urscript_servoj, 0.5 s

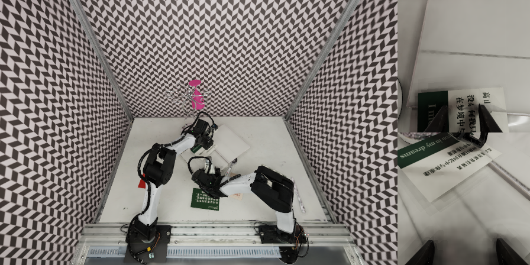R joints 62 114 60 -1 48 42, 308 15 35, 83 -1 -56, 4 -100 8, 65. L joints -29 126 96 -25 11 15, 474 10 62, 41 -44 -80, -73 -68 0, 36. Camera -108 61 881, 63 1 -78, 0 -100 -1
servoj([1.0826, 1.9936, 1.0464, -0.0169, 0.8370, 0.7266]) # right
rq_move(76) # right
servoj([-0.5033, 2.1959, 1.6830, -0.4294, 0.1874, 0.2683]) # left
rq_move(156) # left

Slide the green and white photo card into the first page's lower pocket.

servoj([1.0959, 1.9962, 1.0392, -0.0313, 0.7691, 0.7094]) # right
servoj([-0.5030, 2.2318, 1.6872, -0.3889, 0.1884, 0.2682]) # left
rq_move(152) # left
